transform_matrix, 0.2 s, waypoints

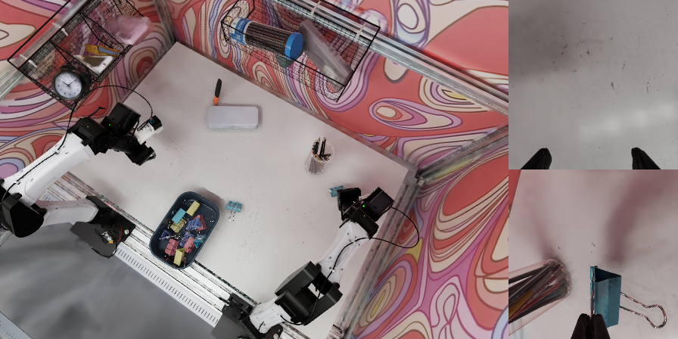R 498 -350 86, 50 33 -80, -57 -57 -60, 1. L 265 279 137, 27 -8 -96, -26 -97 1, 56. Camera 156 -215 1037, 26 16 -95, 53 -85 0
right matrix: 0.651 -0.567 0.505 0.498 -0.752 -0.569 0.332 -0.350 0.100 -0.596 -0.797 0.086; gripper: 0.001
left matrix: 0.928 -0.258 0.267 0.265 -0.246 -0.966 -0.079 0.279 0.278 0.008 -0.960 0.137; gripper: 0.056

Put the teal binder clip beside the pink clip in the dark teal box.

right matrix: 0.653 -0.545 0.527 0.495 -0.747 -0.581 0.325 -0.349 0.129 -0.605 -0.786 0.101; gripper: 0.000
left matrix: 0.928 -0.258 0.270 0.266 -0.247 -0.966 -0.074 0.279 0.279 0.002 -0.960 0.137; gripper: 0.057
